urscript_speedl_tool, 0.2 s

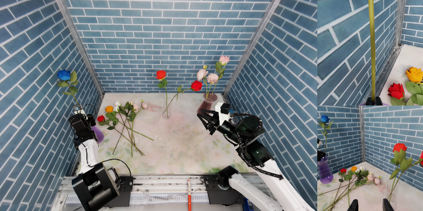R 206 478 363, -74 0 67, 67 0 74, 28. L -440 635 455, -50 31 81, 86 10 50, 4. Camera 876, 1 76 65, 100 -1 0

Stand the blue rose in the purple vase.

speedl(in_tool([0.000, 0.000, 0.000, 0.00, 0.00, 0.00]), a=5) # right
rq_move(177) # right
speedl(in_tool([-0.011, -0.003, 0.003, 0.00, 0.00, 0.00]), a=5) # left
rq_move(255) # left
